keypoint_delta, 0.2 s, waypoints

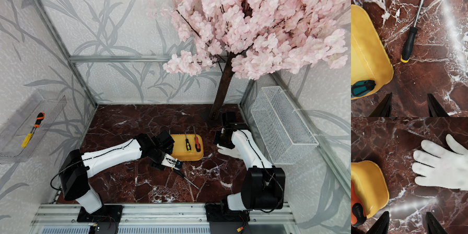R 245 750 439, 0 95 31, 96 9 -27, 49. L -57 764 329, 26 96 8, -37 18 -91, 47. Camera 888, 0 77 64, 100 0 0

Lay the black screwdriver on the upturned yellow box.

R499503503495500502504501500 L539518509469497471495511470
